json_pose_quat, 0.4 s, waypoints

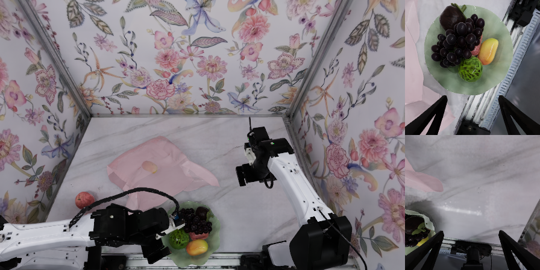R 254 -254 171, 15 2 -99, 18 -98 1, 92. L 63 59 128, 12 -37 -92, -91 -41 4, 87. Camera -127 -62 884, 64 -1 -77, 0 -100 1
{"right": {"position": [0.254, -0.254, 0.171], "rotation": [0.004, -0.993, -0.091, -0.074], "gripper": 0.092}, "left": {"position": [0.063, 0.059, 0.128], "rotation": [0.125, 0.825, -0.529, 0.155], "gripper": 0.087}}

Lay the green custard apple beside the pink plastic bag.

{"right": {"rotation": [0.004, -0.993, -0.090, -0.074]}, "left": {"position": [0.068, 0.059, 0.122], "rotation": [0.111, 0.822, -0.533, 0.168], "gripper": 0.088}}
